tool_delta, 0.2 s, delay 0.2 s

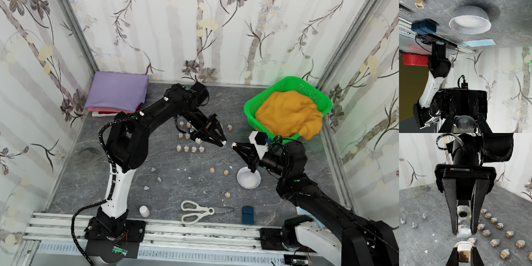R 144 680 404, -84 12 53, 54 1 84, 13. L 91 695 437, 74 46 -49, 53 6 85, 19. Camera 877, 1 83 56, 100 -2 0

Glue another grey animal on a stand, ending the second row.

R505499499499504499494 L479497496498497506495
